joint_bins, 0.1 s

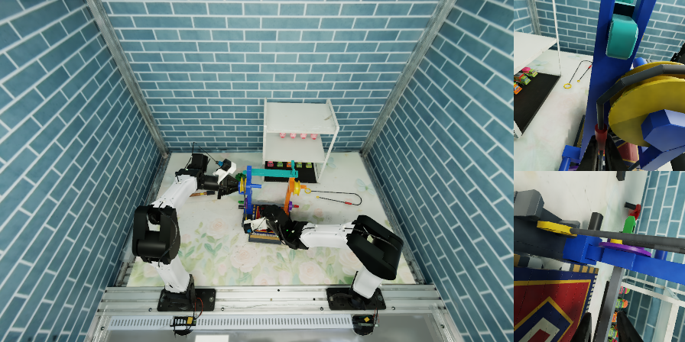R joints 55 100 48 18 24 -75, 317 27 92, 77 39 -51, 45 23 86, 25. L joints -5 101 76 -40 75 55, 349 109 218, 2 -97 -23, -98 -6 16, 8. Camera -122 58 892, 63 -1 -78, -1 -100 0

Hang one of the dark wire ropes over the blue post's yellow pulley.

128 128 128 128 128 128 68 128 128 128 128 128 128 0
